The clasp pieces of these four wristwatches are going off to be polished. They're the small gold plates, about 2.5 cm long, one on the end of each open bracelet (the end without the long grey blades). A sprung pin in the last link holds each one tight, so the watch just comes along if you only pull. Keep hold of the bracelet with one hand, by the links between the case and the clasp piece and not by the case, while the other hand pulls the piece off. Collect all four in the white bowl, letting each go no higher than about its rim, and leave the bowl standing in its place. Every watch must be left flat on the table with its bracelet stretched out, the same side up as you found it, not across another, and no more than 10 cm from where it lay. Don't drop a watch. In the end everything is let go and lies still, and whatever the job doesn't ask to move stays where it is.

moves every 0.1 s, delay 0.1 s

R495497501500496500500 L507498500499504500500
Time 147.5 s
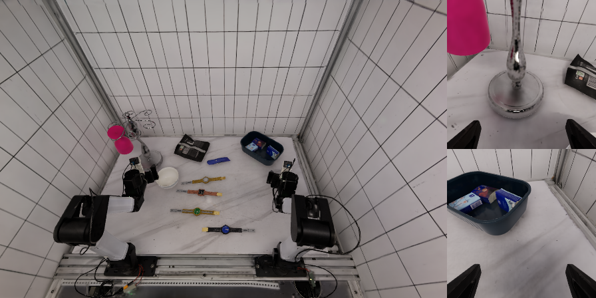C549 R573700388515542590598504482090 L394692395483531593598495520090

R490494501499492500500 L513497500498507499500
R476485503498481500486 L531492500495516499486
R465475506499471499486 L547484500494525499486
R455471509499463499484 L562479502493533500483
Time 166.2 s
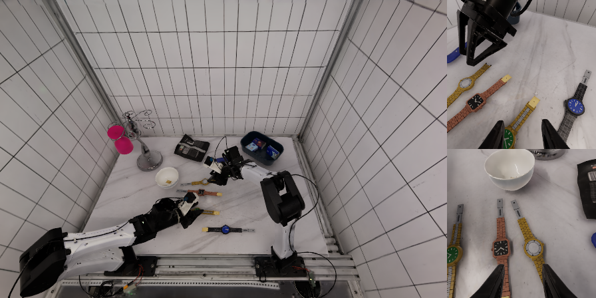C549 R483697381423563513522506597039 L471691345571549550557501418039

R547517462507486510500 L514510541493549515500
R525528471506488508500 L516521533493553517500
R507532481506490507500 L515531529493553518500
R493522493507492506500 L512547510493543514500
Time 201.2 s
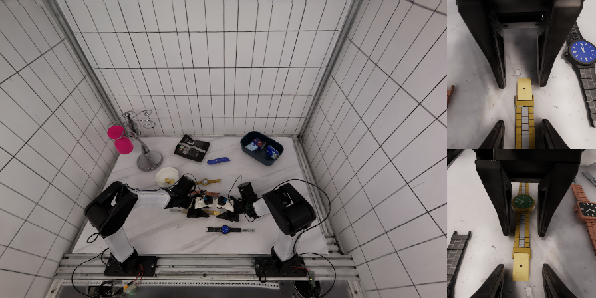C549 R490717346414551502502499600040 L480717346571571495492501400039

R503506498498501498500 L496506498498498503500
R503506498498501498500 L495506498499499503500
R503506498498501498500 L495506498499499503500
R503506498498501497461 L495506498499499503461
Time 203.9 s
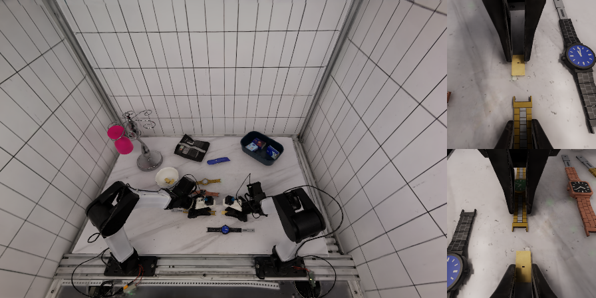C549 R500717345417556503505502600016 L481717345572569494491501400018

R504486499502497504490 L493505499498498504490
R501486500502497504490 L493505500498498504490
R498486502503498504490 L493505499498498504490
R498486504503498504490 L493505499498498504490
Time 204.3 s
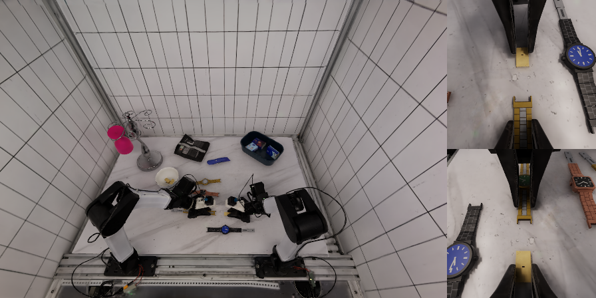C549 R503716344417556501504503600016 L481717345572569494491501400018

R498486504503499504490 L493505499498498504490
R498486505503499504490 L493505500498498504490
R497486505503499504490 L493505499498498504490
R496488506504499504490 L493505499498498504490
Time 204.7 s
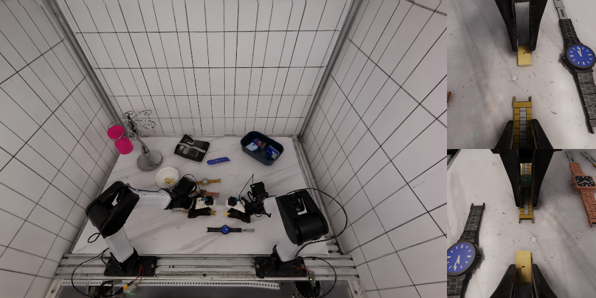C549 R503716343417556501504504600016 L481717345572569494491501400018

R496490505503499504490 L493505499498498504490
R497494502502499503490 L493505499498498504490
R498497501 L493505499498498504490
R499498502 L493505500498498504490
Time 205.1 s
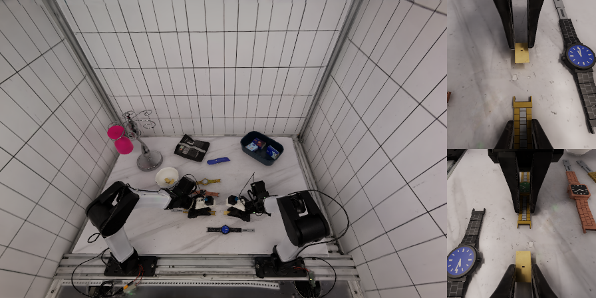C549 R503714344416554501503502600016 L481717345572569494491501400018

R499498502 L493505499498498504490
R500499502 L493505499498498504490
L493505499498498504490
L493505499498498504490
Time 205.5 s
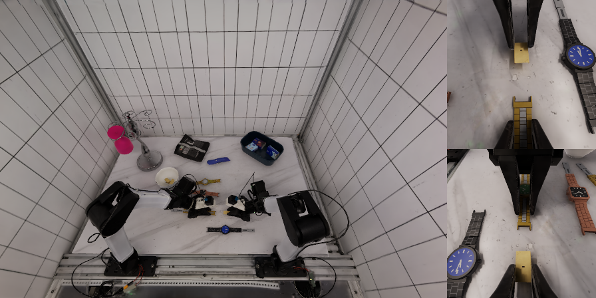C549 R502713344415553501502502600016 L481717345572569494491501400018

L493505500498498504490
L493505499498498504490
L493505499498498504490
L493505499498498504523
L493505499498498504523
L493505500498498504519
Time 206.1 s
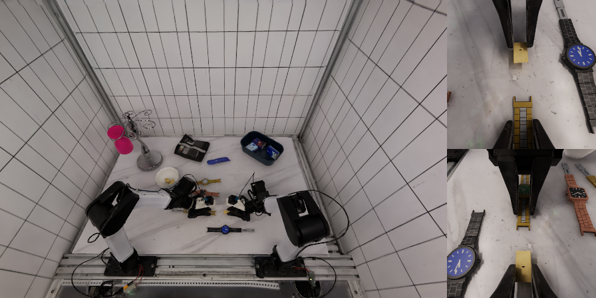C549 R502713344415553501502501600016 L481717346572569495492501400030

L494505497498499503500
L494505497498500503500
L494505497498500503500
R501492500 L494495497499500503500
R501484500 L494486497499500503500
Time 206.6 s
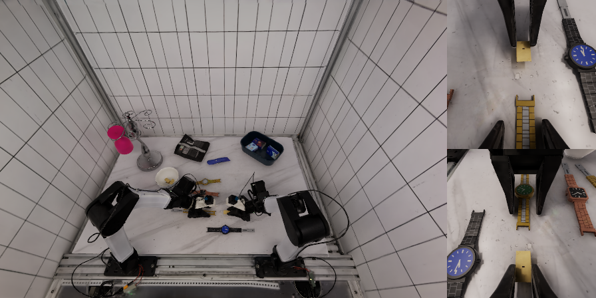C549 R502713344415553502502501600016 L481717346571570495492501400039

R501462501 L493461496
R501445500 L496435497499500500500
R482445508496505497490 L497419482501500487500
R464455513493509495490 L499412468504501474500
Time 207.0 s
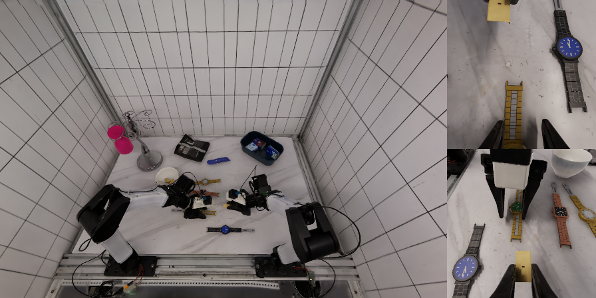C549 R502698348414551506503494600016 L476711343565576493494496400040

R445480519489513492490 L496434451502501467500
R438495530488518491490 L498454446499503464500
R435502543491523490490 L506465461501503467500
R434502550494525491490 L513462477504504470500
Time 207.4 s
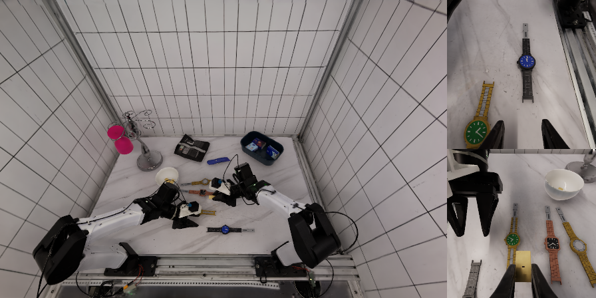C549 R486687351416554505504497600016 L470700329576565495497495400040

R433498552497526492490 L519456495508504474500
R433496553498526493490 L520456502509505479500
R433498551498525493490 L518460503509506482500
R435500549497525492490 L515464502509506484500
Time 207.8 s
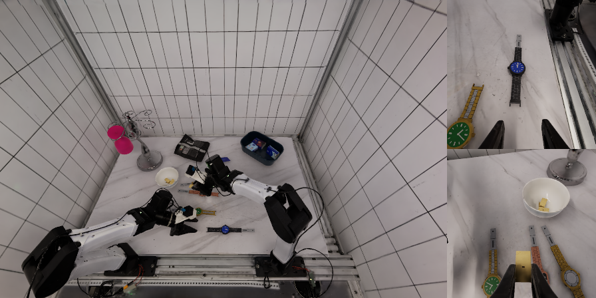C549 R460685366423561518523500597016 L469699324584554495500492400040

R436506545496524491490 L514465501509506485500
R438512543495524490490 L513467501509506486500
R444531538493522488490 L512471501508505488500
R451549534492520487490 L509477501506504491500
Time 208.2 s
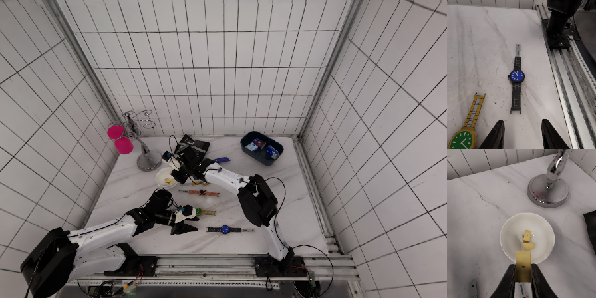C549 R435681381429564530539500592016 L471695324587548495497494400040

R471565522492516486490 L507484502505503494500
R487572513492512486490 L504489503504501496500
R500561504494509488490 L503493504503500498500
R501542504497506493490 L502496503
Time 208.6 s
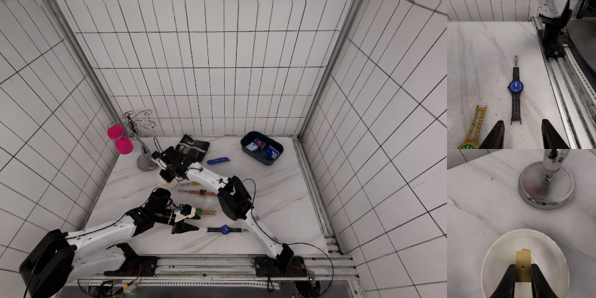C549 R423697388439572532549502587016 L473691323590543494494498400040

R500522503500505496490 L501498502
R498512502501504498490
R497511502501504498490 L499501501
R497511502501503498490 L499502501
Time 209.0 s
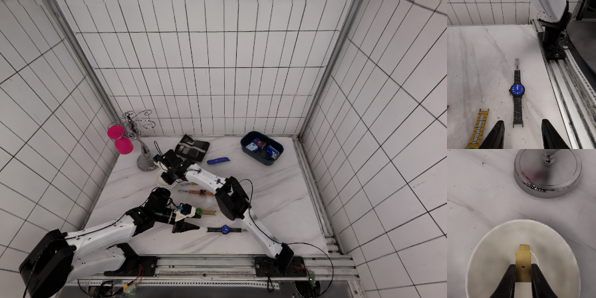C549 R424702388442575532551503586016 L473690324591542494493500400040

R497511502501503498490 L499502501
R498513501501503498490 L499502501
R499514500500503498490 L499502501
R499510500 L499502501
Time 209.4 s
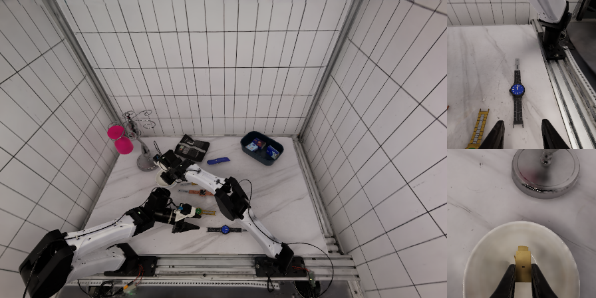C549 R424702389443575533552502586016 L473690324591542494493500400040

R499505501 L499502501
R500502501 L499502500
hold
hold
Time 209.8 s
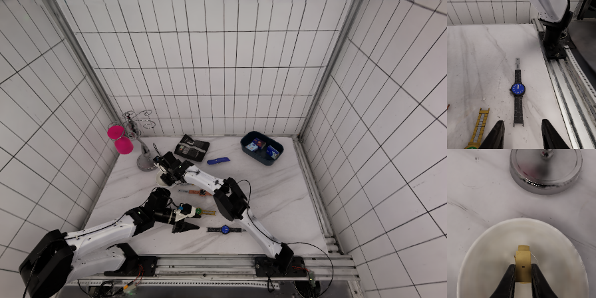C549 R424705389444576534554501584016 L473690324590543495494500400040

hold
hold
hold
R500497500
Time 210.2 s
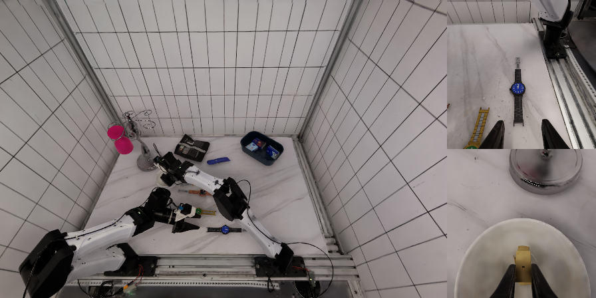C549 R424705389444576534554501584016 L473690324590543495494500400040

R500497500
R500496500
R500496500
R500497500
R500497500
R500497500
R500497500
R500497500
R500497501
R500497501501500500525
R500497501501500500525
R500497500500500500520
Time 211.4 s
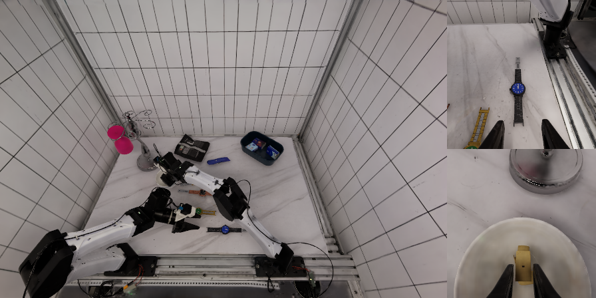C549 R424705389444576534554501584029 L473690324590543495494500400040

R500497500
R500497500
R500497500
R500490500
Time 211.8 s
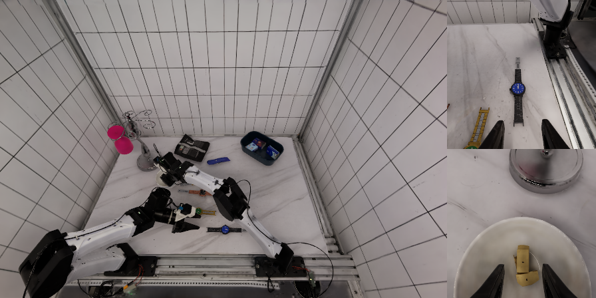C549 R424705389445576534554501584039 L473690324590543495494500400040

R501483500
R504465498
R508452495
R514448491
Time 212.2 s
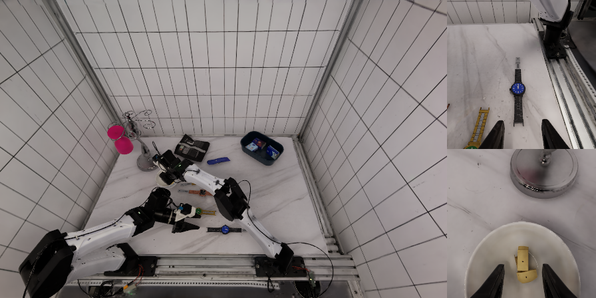C549 R424700389444576534554501584039 L473690324590543495494500400040

R519446488
R520459488
R517476490
R512498493498500497500
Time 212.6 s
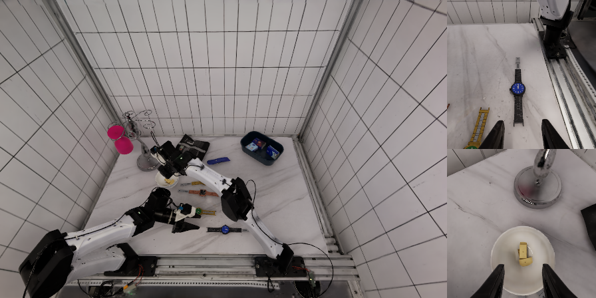C549 R427682386442573536554501584039 L473690324590543495494500400040

R508511496498500496500
R506513497498500496500
R505509498498500497500
R504506499
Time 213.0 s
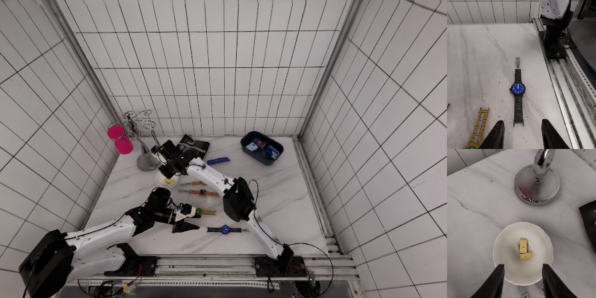C549 R429682385443574535554501584039 L473690324590543495494500400040

R503505499
R502504499
R502504499
R501503500
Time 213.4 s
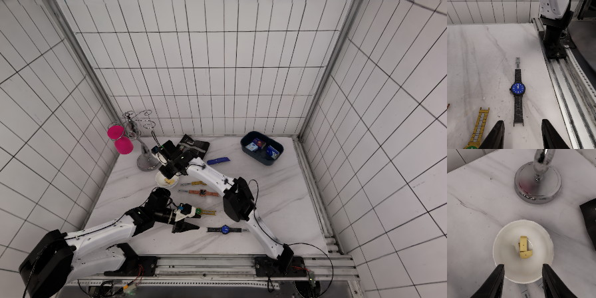C549 R429683384444575535554501584039 L473690324590543495494500400040

R501502500
hold
hold
hold
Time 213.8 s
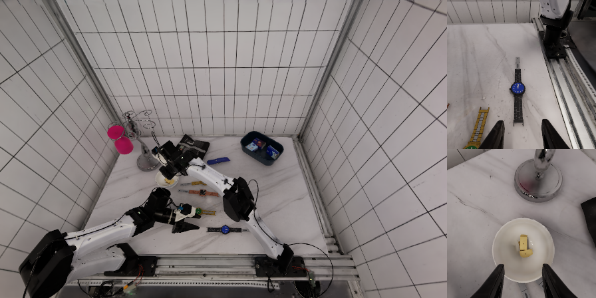C549 R429683384445576534554501584039 L473690324590543495494500400040

hold
hold
hold
hold
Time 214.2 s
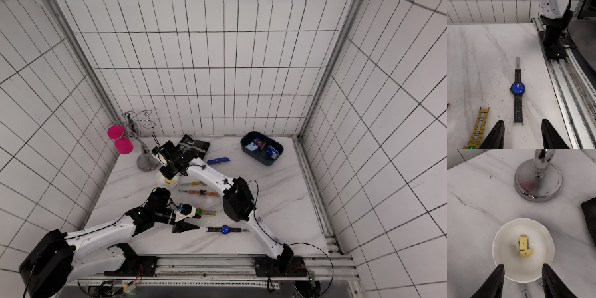C549 R429683384445576534554501584039 L473690324590543495494500400040

hold
hold
hold
hold
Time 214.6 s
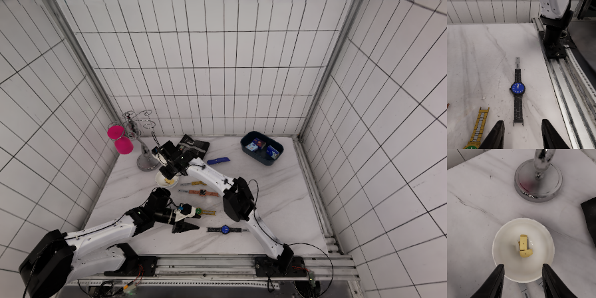C549 R429683384445576534554501584039 L473691324590543495494500400040

hold
hold
hold
hold
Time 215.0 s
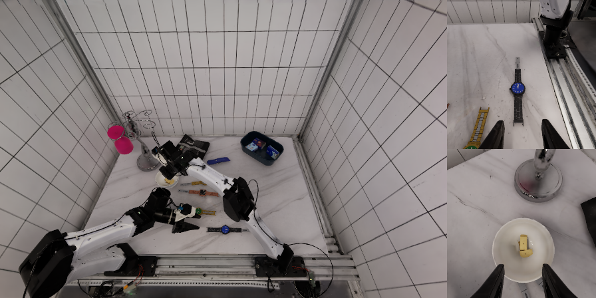C549 R429683384445576534554501584039 L473691324590543495494500400040

done
